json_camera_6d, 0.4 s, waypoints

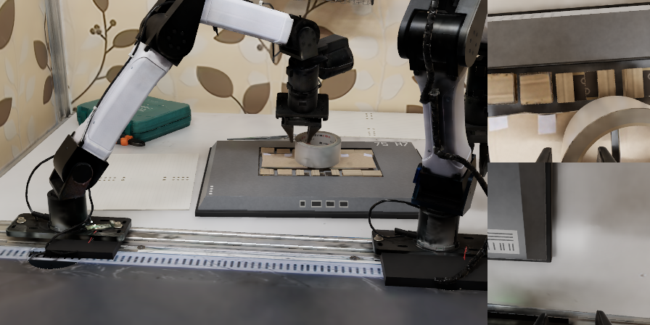R 402 11 1163, 1 93 36, 100 -2 2, 29. L 117 -54 1363, 3 69 72, 100 4 -7, 30. Camera 534, 0 -93 -37
{"right": {"position": [0.402, 0.011, 1.163], "rotation": [-0.030, -0.357, 0.934, 0.999, -0.021, 0.024], "gripper": 0.029}, "left": {"position": [0.117, -0.054, 1.363], "rotation": [0.080, -0.722, 0.687, 0.996, 0.040, -0.075], "gripper": 0.030}}

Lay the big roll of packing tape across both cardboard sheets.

{"right": {"position": [0.402, 0.011, 1.162], "rotation": [-0.030, -0.357, 0.934, 1.000, -0.020, 0.024], "gripper": 0.030}, "left": {"position": [0.115, -0.105, 1.342], "rotation": [0.080, -0.720, 0.690, 0.996, 0.040, -0.074], "gripper": 0.030}}
